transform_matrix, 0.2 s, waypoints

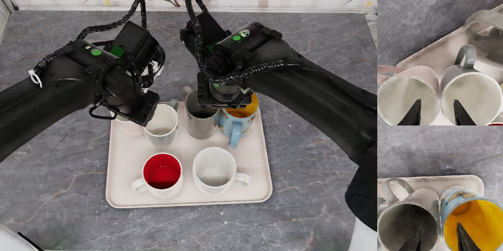R 351 -53 130, 28 0 -96, 3 -100 1, 42. L 325 120 119, 23 -11 -97, -43 -90 0, 42. Camera 0 2 714, 44 2 -90, 2 -100 -1
right matrix: 0.960 0.034 0.279 0.351 0.035 -0.999 0.001 -0.053 0.279 0.009 -0.960 0.130; gripper: 0.042
left matrix: 0.873 -0.431 0.231 0.325 -0.416 -0.902 -0.112 0.120 0.256 0.001 -0.967 0.119; gripper: 0.042

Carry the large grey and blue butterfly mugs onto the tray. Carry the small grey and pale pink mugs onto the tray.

right matrix: 0.960 0.035 0.278 0.340 0.036 -0.999 0.003 -0.073 0.278 0.007 -0.961 0.186; gripper: 0.055
left matrix: 0.867 -0.433 0.248 0.316 -0.413 -0.901 -0.130 0.140 0.280 0.010 -0.960 0.183; gripper: 0.055
